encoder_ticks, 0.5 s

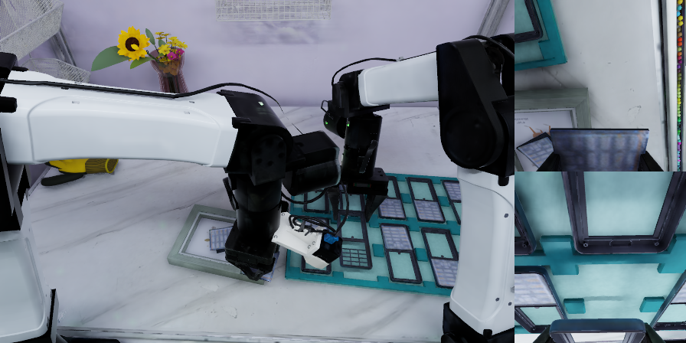R joints 19 114 83 -77 -7 23, 270 -187 58, -35 2 -94, -9 -100 2, 53. L joints -67 106 87 -71 0 37, 132 -12 110, -1 1 -100, -97 25 1, 51. Camera -148 -32 558, 73 5 -68, 5 -100 -2
2268,3350,2996,1169,1965,2308,53,1286,3260,3038,1237,2044,2469,51

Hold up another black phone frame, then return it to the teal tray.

2398,3355,3064,1143,1905,2488,40,1286,3260,3038,1237,2044,2469,47
